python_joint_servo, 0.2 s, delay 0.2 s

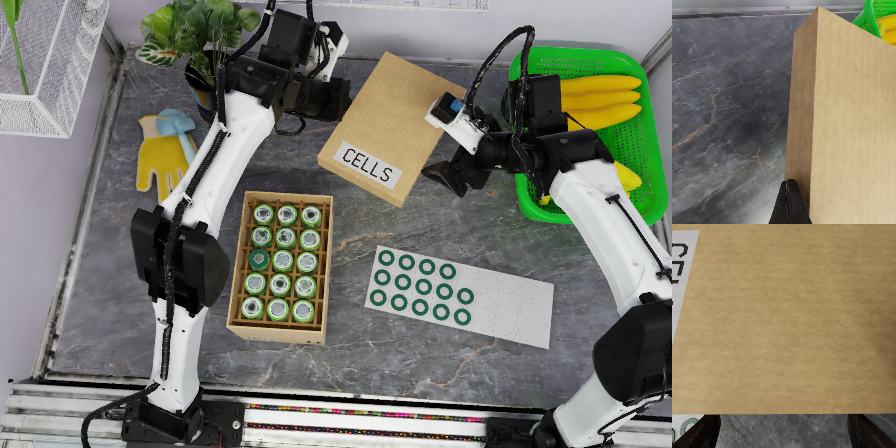R joints 15 109 93 -41 -32 -40, 441 -101 178, 34 62 -71, 89 -46 2, 85. L joints -19 131 131 -54 24 -10, 519 61 183, 36 -55 -75, -37 -82 43, 0. Camera 43 53 901, 34 2 -94, 6 -100 0
right.servo_j([0.258, 1.898, 1.630, -0.721, -0.550, -0.697])
right.gripper.move(0.085)
left.servo_j([-0.323, 2.290, 2.285, -0.945, 0.425, -0.171])
left.gripper.move(0.000)

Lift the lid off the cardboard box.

right.servo_j([0.264, 1.956, 1.427, -0.340, -0.642, -0.717])
right.gripper.move(0.086)
left.servo_j([-0.378, 2.298, 2.007, -0.668, 0.564, -0.143])
